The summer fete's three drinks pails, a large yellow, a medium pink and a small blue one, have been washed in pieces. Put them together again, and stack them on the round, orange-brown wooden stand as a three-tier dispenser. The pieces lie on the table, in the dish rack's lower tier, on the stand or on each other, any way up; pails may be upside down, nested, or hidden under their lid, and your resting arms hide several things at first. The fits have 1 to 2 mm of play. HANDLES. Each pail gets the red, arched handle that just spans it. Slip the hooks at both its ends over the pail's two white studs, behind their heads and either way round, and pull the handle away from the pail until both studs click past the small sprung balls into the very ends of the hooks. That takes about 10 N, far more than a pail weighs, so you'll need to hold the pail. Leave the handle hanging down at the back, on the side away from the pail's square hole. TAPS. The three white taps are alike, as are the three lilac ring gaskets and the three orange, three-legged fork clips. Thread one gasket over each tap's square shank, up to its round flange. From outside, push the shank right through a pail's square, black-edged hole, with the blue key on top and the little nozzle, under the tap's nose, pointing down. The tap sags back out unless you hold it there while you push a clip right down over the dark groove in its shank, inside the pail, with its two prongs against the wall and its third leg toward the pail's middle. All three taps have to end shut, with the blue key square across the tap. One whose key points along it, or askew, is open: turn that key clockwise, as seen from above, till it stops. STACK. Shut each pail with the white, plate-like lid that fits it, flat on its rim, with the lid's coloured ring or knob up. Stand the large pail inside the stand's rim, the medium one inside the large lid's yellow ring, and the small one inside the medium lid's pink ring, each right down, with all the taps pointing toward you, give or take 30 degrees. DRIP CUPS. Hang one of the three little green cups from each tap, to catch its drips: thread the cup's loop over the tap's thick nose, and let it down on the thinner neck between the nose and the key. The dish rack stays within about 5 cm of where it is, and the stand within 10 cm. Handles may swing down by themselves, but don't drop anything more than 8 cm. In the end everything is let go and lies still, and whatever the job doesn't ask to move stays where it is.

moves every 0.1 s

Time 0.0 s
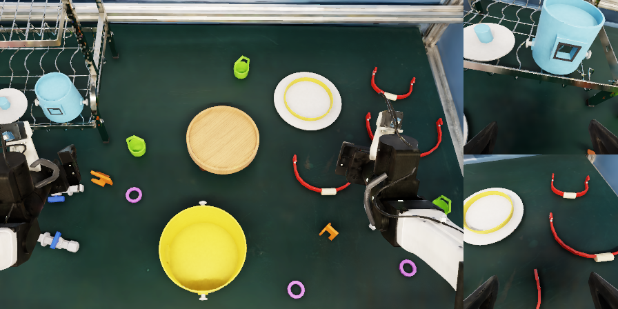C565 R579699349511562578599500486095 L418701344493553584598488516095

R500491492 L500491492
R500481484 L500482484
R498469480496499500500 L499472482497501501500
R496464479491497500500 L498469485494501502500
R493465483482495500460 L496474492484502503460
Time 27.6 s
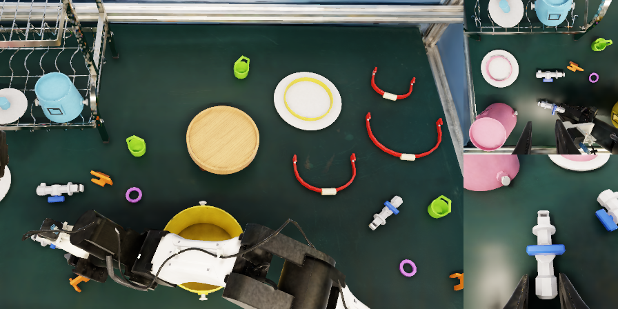C565 R433715300426565518524500597033 L416660321498594533600501503024

R500499500500500500474
R500499500500500500474
R500499500500500500487
R500499500500500500490
R500499500500500500490
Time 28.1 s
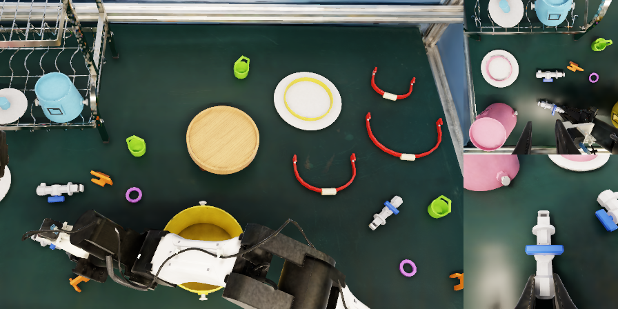C565 R433715300426565518524500597018 L416660321498594533600501503024

R500499500500500500490
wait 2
R500498500
R500496500
R500491500
R500486500
R500478500
R500470500
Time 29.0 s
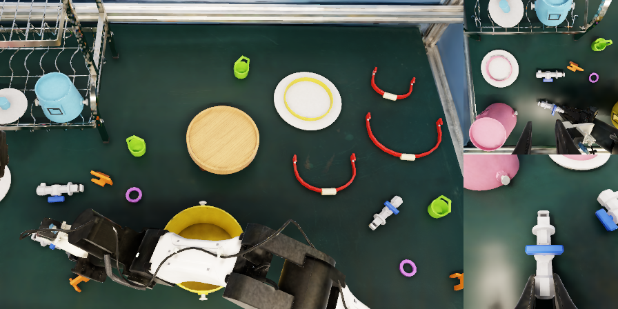C565 R433714300427566518524500597018 L416660321498594533600501503024

R500471500
R500472500
R498473501501500504490
R497474501501500505490
R496473502502500505490
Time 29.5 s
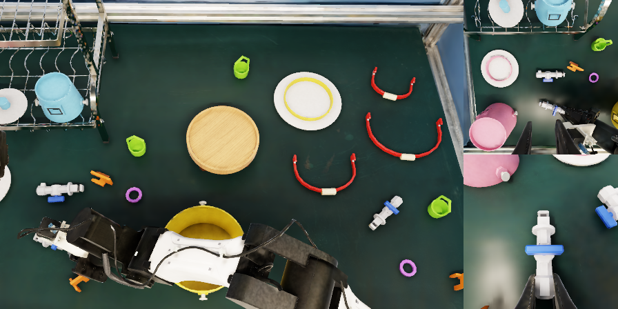C565 R434714300429568517524500597018 L416660321498594533600501503024

R496473502502500505490
R496475502501500505490
R497483501501500504490
R499494501
hold
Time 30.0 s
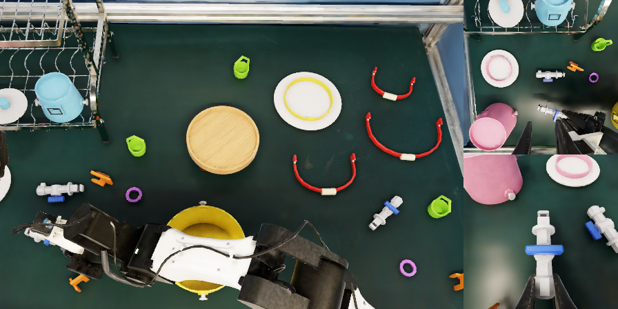C565 R433706300426565518524500597018 L416660321498594533600501503024

R500504501
R500503500
R500503501
R500504500
R501504500
R501505500
R502505500
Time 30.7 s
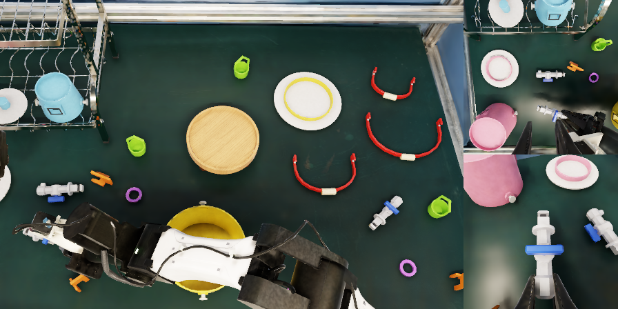C565 R432706300425564519524499597018 L416660321498594533600501503024

R502506500
R502506500
R502506500
R512497507499502497490
R521489515498505495490
R521486514498505495490
R528476519498506495490
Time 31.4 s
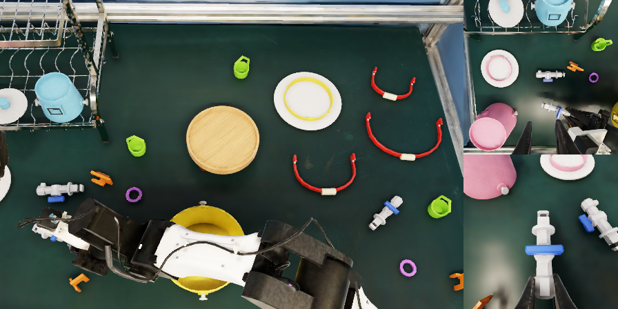C565 R436706303428567519526500597018 L416660321498594533600501503024

R534471520497507494490
R541473520496508492490
R532481515497507493490
R535485512496507492490 L506504500499503500520
R539488509495507491490 L511508500497507501520
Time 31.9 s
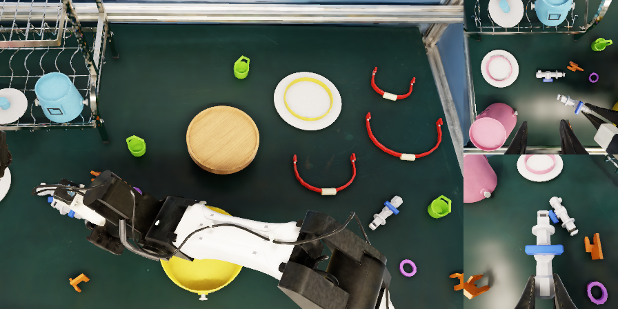C565 R445697310433570524533500594018 L416660321498594533600501503033

R547486511494508490490 L516513501496510501510
R537485510496507493490 L514512501496509501500
R538483509496507493490 L516516501495511502500
R541485505495507492490 L519519502494513502500
R549486505494508490490 L524523502493516503500
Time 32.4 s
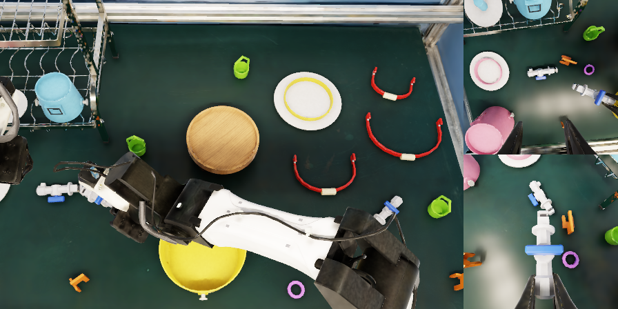C565 R459692314442577525541501591018 L423664321502596528599501490043

R540488505495507492490 L517518502495512503500
R540487503495507492490 L517518503495512503500
R543489500495507492490 L519518503495513503500
R551488499494508491490 L523523503494516503500
R541489500495507492490 L517519502495512503500
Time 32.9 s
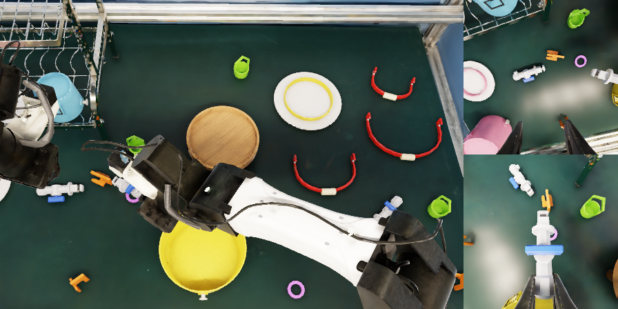C565 R473687317449582527548501588018 L431671321504598521596502473043

R541487499495507492490 L516520502495512503500
R544489495494507492490 L519520504495514504500
R551487494493508491490 L523525504494516504500
R542489495495507493490 L518521502495513504500
R542490493495507492490 L518523503495512504500
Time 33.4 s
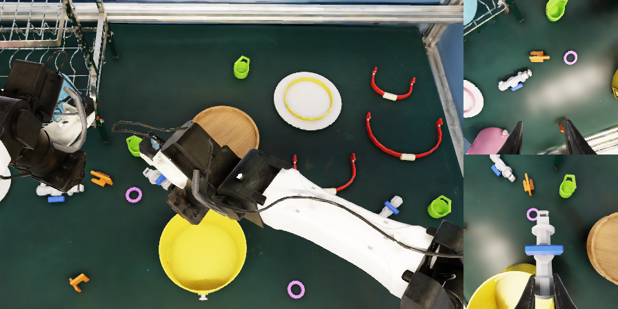C565 R486681318456586527555501583018 L439678323505599514591502458043

R545493489493507491490 L520524505495513504500
R553493488492508490490 L525530507494516504500
R544493490494507492490 L520524505496513503500
R543493487494506492490 L520524506497512503500
R544494484493506491490 L522526507496513504500
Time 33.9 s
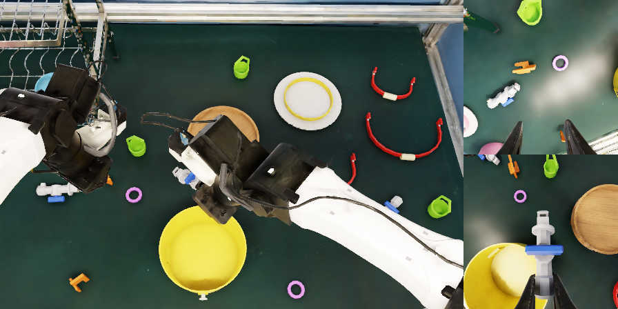C565 R499678317464590526561501579018 L447686325504600508583501444043

R551494482492508490490 L527534509495515505500
R543494485493507492490 L523529507495513504500
R544495482493507492490 L520522508498511503500
R543497480492506492490 L517516508500510502500
R544497479492507491490 L517516508500509502500
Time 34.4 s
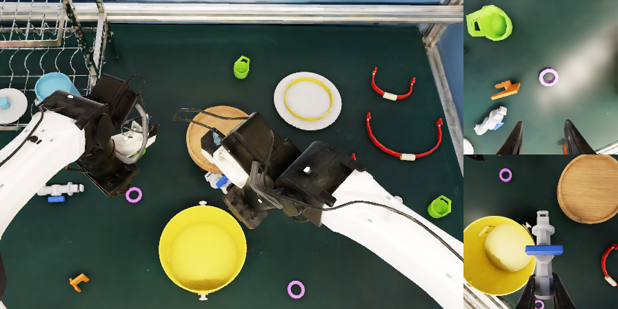C565 R513675314471593524567501574018 L455697327501600502574500433043

R540496480493506492490 L516517505499509502500
R531498483494505493490 L512513504499507502500
R528500484494504493490 L508510504499505502500
R525501485494504494490 L505509503500503501500
R524500486494504494490 L504509503500503501500
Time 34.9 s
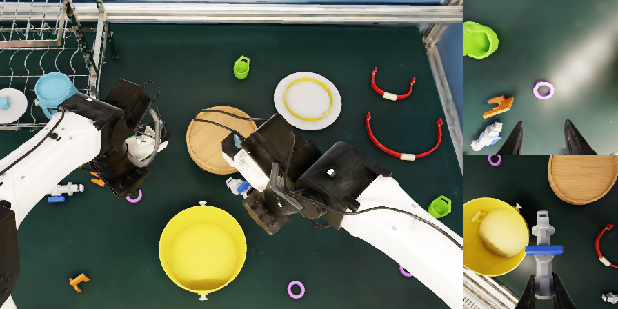C565 R520673311476595522570501571018 L459701328501600501570500429043

R523499486495504495490 L503509501499503502500
R521499487495503495490 L503511498498503502500
R521499488496503495490 L503512497498503502500
R520500488495503495490 L502511497498503502500
R519500488496503495490 L501511496497503502500
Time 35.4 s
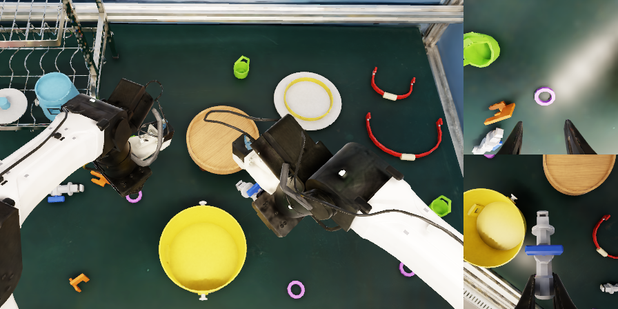C565 R524672309478595521572501570018 L460702329502600503570501428043

R516500489496502496490 L500511495497502503500
R514500490496502496490 L500511494497502503500
R513501491496502496490 L500509494497502503500
R512501492497502497490 L499508494497502503500
R511501492497502497490 L499508494497502503500
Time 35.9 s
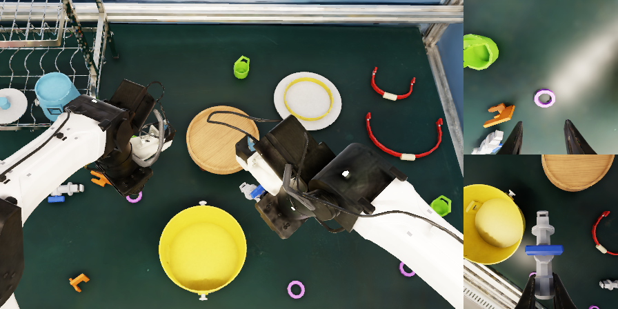C565 R525672308479596520572501569018 L460703329501600503569501428043

R511501492497502497490 L499508494497502502500
R509500493497501497490 L499507494497501502500
R507500495498501498490 L499505496
R504500498 L499502498
hold
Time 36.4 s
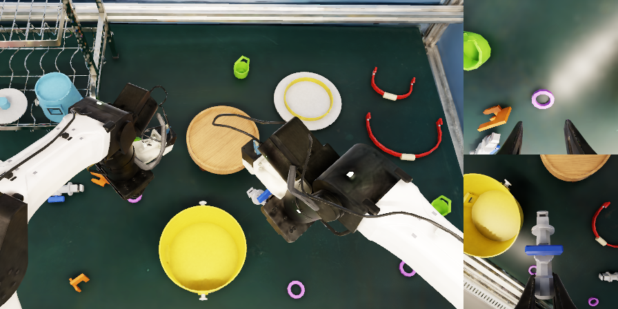C565 R528672306482597518573501568018 L460705328500600500568500427043

hold
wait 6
L500506499
L499513497
L500519498
L501519500
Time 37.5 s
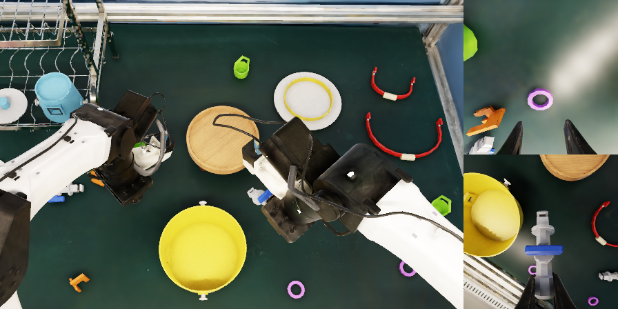C565 R528672306482597518573501568018 L459709326499600498568499427043

L503516504501500500500
L503512505
L502510504
L501510503
L501510502
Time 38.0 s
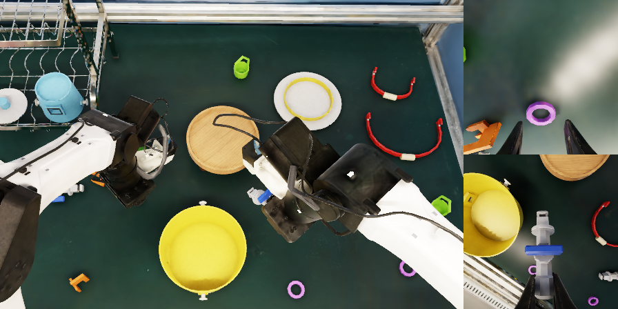C565 R528672306482597518573501568018 L460713327499600499568500427043

L501511503
L501510502
L501507503
L501503502
L501502502
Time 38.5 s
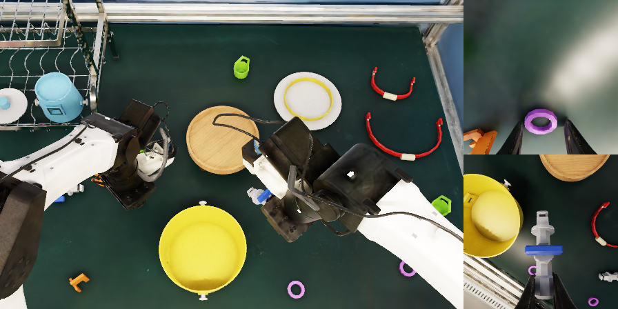C565 R528672307482597518573501568018 L460716327499600499568500427043

L501501502
hold
hold
hold
hold
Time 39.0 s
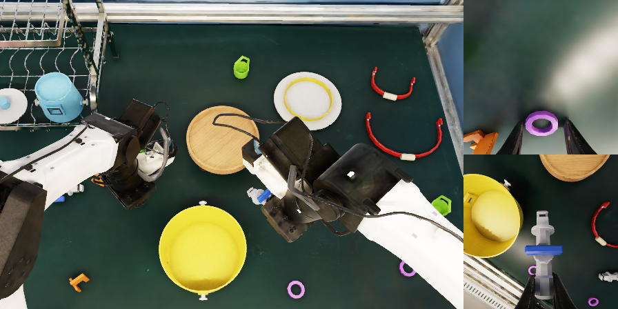C565 R528672307482597518573501568018 L460716327499600499568500427043

hold
L500500500500499500474
L500500500500499500474
L500500500500499500487
L500500500500499500487
L500500500500499500487
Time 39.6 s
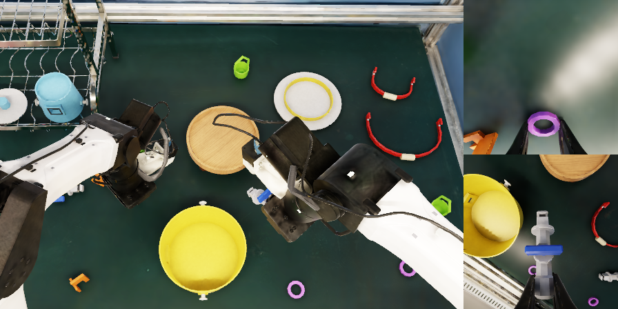C565 R528672307482597518573501568018 L460716327499600499568500427031

hold
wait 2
L500495499
L500491499500501500490
L500480499
L500469500
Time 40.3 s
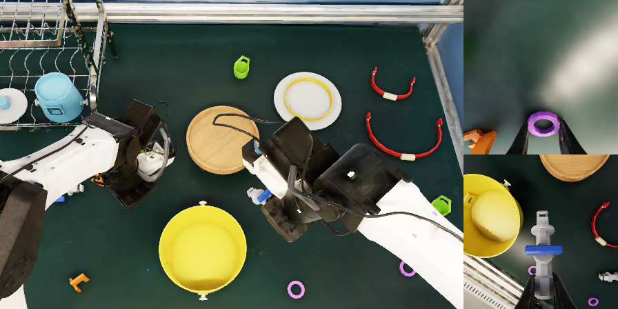C565 R528672307482597518573501568018 L460716327498600498569500427031

L500470501
L501474503
L500481501
L500485501
L501486502
